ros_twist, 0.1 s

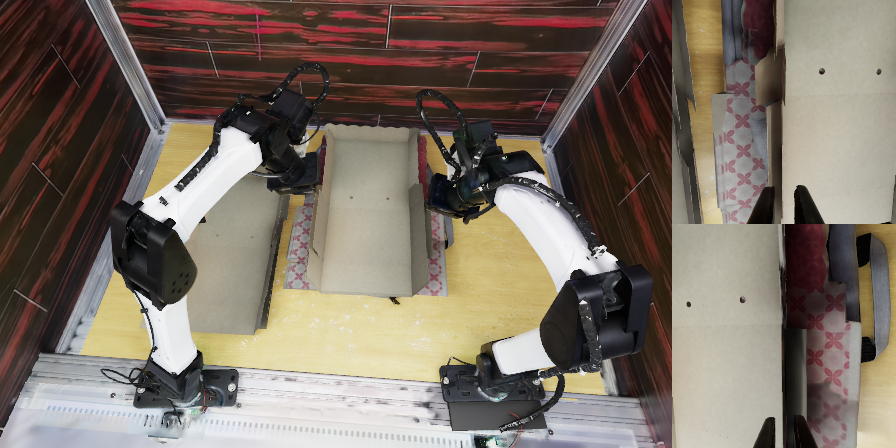R 316 -203 186, 37 27 -89, -12 -93 -34, 12. L 353 56 205, 21 -30 -93, -8 -95 29, 10. Camera -173 2 889, 54 0 -84, -2 -100 -1

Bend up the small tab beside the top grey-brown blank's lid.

right_twist: {linear: {x: 0.006, y: -0.006, z: 0.002}, angular: {x: 0.00, y: 0.00, z: 0.00}}
right_gripper: {position: 0.012}
left_twist: {linear: {x: 0.000, y: 0.000, z: 0.000}, angular: {x: 0.00, y: 0.00, z: 0.00}}
left_gripper: {position: 0.009}
